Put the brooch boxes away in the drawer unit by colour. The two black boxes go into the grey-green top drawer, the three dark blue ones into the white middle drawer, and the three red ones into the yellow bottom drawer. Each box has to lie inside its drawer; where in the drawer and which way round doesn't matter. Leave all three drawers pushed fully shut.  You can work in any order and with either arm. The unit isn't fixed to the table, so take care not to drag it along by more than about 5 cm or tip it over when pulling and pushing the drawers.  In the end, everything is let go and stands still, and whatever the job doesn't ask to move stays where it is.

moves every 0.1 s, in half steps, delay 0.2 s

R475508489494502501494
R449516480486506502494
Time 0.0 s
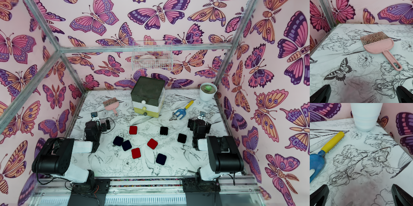C551 R572706375531543585595496468093 L399702377481536591598507518092

R427516476484504504488
R423504477488506503488
R438490485494508503491
R439482493498508502500
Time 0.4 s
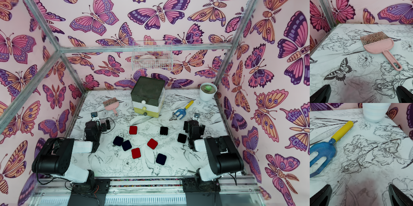C551 R562710372527550582596494472082 L399702377481536591598507518092

R437480493498508502500
R429480494498506502500
R455482497500508502500
R457486495498508500500
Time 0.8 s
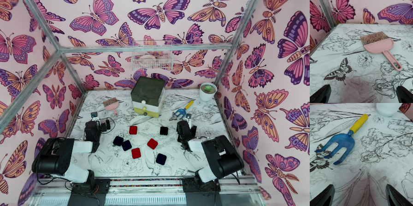C551 R548710371524554581597494475076 L399702377481536591598507518092

R451490494496506500500
R429490494494502501500
R445492496
R451494494496504498500
